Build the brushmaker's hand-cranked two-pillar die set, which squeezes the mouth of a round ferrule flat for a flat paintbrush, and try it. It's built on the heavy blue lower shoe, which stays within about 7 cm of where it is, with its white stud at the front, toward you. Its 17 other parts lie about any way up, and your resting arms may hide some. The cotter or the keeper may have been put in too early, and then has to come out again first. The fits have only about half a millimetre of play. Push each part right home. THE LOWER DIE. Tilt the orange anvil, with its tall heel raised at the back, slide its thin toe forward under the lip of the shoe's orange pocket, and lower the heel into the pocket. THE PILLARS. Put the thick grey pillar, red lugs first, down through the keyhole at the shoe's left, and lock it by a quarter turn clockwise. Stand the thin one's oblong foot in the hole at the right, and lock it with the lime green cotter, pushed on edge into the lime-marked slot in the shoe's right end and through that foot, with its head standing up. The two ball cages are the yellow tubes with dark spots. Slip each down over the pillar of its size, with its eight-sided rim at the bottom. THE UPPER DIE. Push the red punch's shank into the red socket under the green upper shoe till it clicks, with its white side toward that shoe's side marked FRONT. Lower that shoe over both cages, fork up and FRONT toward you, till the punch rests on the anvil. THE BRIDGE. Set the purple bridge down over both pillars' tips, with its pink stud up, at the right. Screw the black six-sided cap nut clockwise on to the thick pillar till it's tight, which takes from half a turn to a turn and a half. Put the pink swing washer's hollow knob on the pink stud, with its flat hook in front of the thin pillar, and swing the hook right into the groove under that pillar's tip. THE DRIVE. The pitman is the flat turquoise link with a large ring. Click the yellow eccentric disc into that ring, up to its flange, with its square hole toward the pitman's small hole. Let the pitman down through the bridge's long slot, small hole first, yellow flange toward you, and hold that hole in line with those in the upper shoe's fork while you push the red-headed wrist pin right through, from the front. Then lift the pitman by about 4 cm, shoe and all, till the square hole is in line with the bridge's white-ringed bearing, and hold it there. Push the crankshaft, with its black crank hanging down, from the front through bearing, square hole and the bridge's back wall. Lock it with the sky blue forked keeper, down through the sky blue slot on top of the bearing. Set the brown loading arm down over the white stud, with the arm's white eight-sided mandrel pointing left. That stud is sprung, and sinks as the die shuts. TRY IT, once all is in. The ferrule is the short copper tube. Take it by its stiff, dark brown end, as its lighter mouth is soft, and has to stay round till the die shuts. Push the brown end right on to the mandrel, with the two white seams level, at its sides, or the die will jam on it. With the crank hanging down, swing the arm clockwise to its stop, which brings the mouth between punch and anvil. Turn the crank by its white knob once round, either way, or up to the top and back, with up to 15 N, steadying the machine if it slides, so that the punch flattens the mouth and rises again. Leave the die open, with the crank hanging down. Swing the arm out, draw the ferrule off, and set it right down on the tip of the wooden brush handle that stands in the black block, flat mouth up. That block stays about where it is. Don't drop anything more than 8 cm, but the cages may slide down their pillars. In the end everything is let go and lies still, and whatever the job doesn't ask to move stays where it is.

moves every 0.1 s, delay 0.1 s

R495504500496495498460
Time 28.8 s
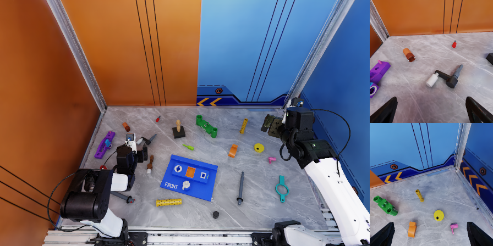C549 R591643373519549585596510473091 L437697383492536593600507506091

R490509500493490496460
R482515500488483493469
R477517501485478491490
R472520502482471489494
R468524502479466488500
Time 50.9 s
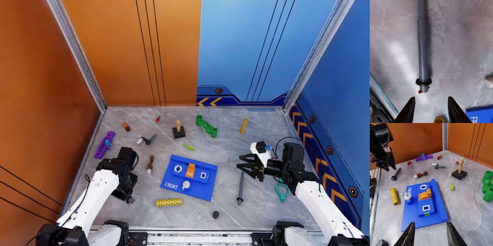C549 R553672345413530538543510590038 L437700326486599510538496593044

R510492503510505499500 L494496490496499503500
R507491507508505498500 L494496490496499503500
R507493508508505497500 L494496490496499503500
R508494508507506497500 L495497491497500503500
R508495507506506497500 L496498493498500502500
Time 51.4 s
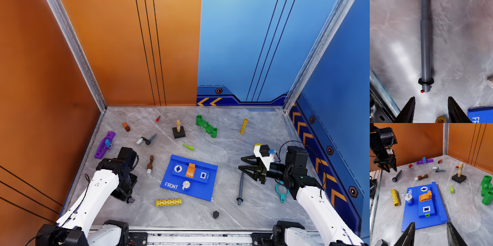C549 R554671343412524540542507590038 L437700325485598508537498593044

R507496507505506497500 L498499496
R505498506503505497500 L499500498
R504501505501503498500
R503502503
R501501502
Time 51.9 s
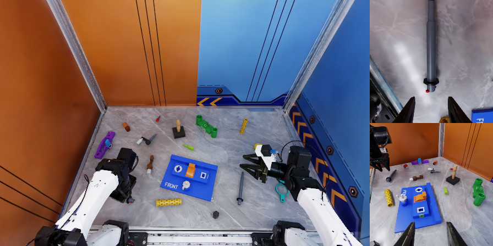C549 R556670345414524545546500589038 L436699323483598507537500593044

hold
hold
hold
hold
hold
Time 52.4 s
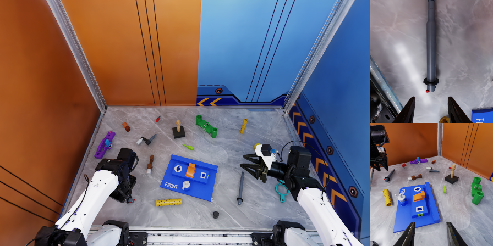C549 R556670345414525545547501588038 L436699323483598507537500593044

hold
L499505506502501500500
L497510511504502500500
L494522512504502501500
L491532509502502501500
L491535505
L492531505501501501500
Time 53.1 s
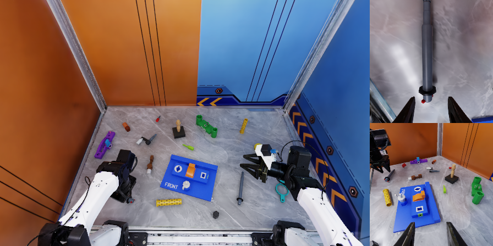C549 R556670345414525545547501588038 L434705325483598509537498593044

L494525505
L495523505
L496520501499501501500
L496519498
L497514497
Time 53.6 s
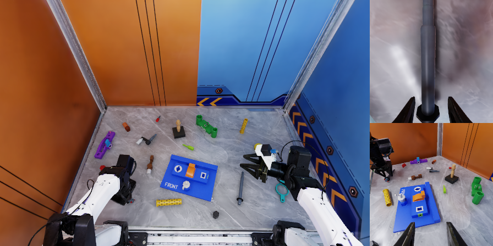C549 R556670345414525545547501588038 L433714326483598509537498593044

L497509497
L498506498
L498505498
L498505497
L498505497
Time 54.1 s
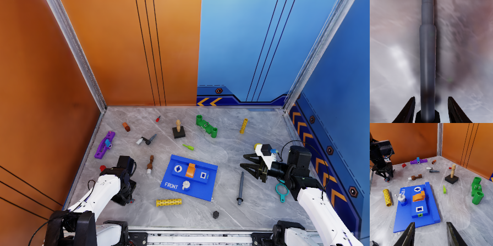C549 R556670345414525545547501588038 L432716326483598509537498593044

L498504497
L499503498
L499501499
hold
hold
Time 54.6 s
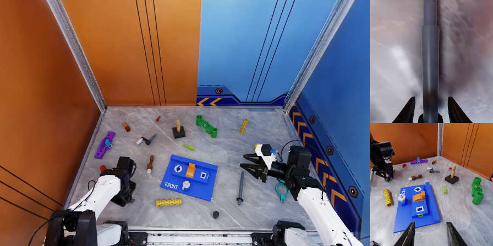C549 R556670345414525545547501588038 L432717325482598508538499593044

hold
hold
L500500500499500500460
L500500500499500500460
L500500500499500500477
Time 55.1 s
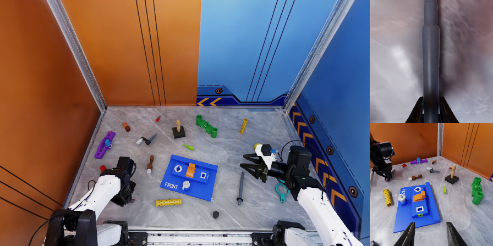C549 R556670345414525545547501588038 L432717325482598508538499593020

L501499500500500500484
L501499500500500500484
L501499500500500500484
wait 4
R499499504495502499500 L499493496498499500490
R498498509490504498500 L499486492496500500490
R493492517484507496500 L500476496498501500490
R488488523480508494500 L500468502500503500490
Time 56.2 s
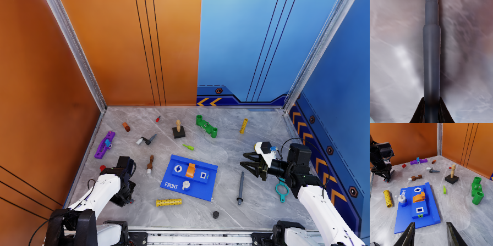C549 R555668347415527545547504588038 L431715324482598505538502593017

R482484528477509492500 L504464521508513501490
R479482530475511490500 L507465537514522503490
R474484528475512489500 L513467552520532506490
R472485525476513488500 L517468564525538509490
R471489520478512488500 L523466571529541511490
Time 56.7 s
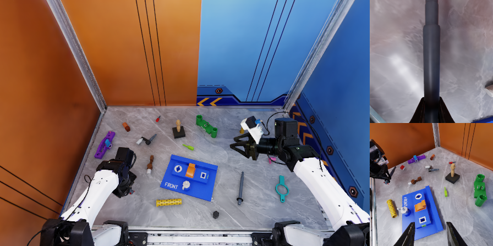C549 R544655358419543540551518584038 L434704334482596519555494583017

R471490517481512487500 L527462576533542513490
R474493511485511488500 L535457576535542513490
R476495508488509490500 L541452576537542513490
R483499505491508492500 L551450572538542512490
R487500505494506494500 L557449569539541511490
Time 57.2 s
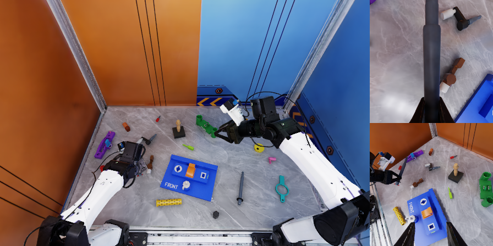C549 R530646364427558537558524577038 L446694355490583555590484541017

R494503503496504495500 L566448562539541510490
R497503503498503497500 L572446556540541508490
R500505502499503498500 L578445545541541507490
R500505502 L581442537543541506490
R500504502 L582441526544540505490
